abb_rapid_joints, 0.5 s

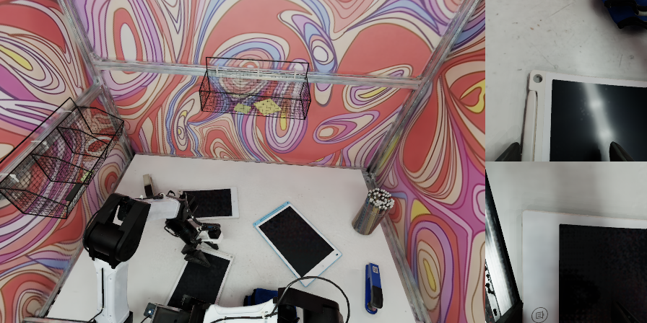R joints 87 119 77 -26 17 3, 78 149 21, 32 34 -89, 94 -22 26, 68. L joints -16 118 67 -50 47 88, 267 104 21, -31 -68 -66, -95 22 22, 66. Camera -86 -20 856, 70 4 -71, 8 -100 2
T_ROB_R: MoveAbsJ [87.2,119.4,77.3,-26.4,17.0,3.1], vmax, fine, tool0;
T_ROB_R: g_MoveTo 67.9;
T_ROB_L: MoveAbsJ [-15.6,117.8,67.1,-49.8,47.4,87.9], vmax, fine, tool0;
T_ROB_L: g_MoveTo 66.3;

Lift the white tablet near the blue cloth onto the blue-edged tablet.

T_ROB_R: MoveAbsJ [85.3,119.7,76.2,-27.2,21.3,2.5], vmax, fine, tool0;
T_ROB_R: g_MoveTo 68.7;
T_ROB_L: MoveAbsJ [-16.4,118.0,66.8,-58.1,43.6,87.1], vmax, fine, tool0;
T_ROB_L: g_MoveTo 67.1;
